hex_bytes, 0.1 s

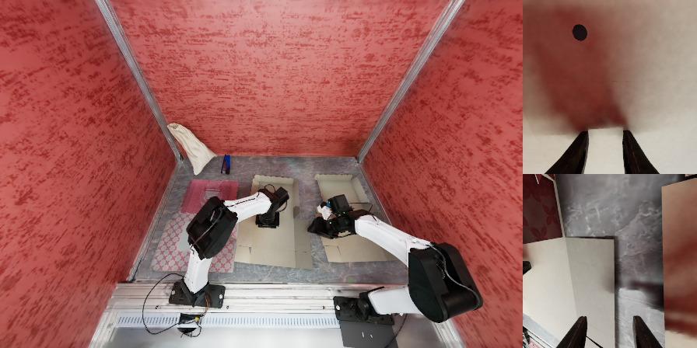R 240 759 292, -45 88 15, 88 47 -11, 40. L 35 784 327, 3 100 1, 100 -2 -8, 30. Camera 800, 1 77 63, 100 -1 0

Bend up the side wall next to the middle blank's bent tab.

7F680C82B8008008008B18067FF800802810800A95
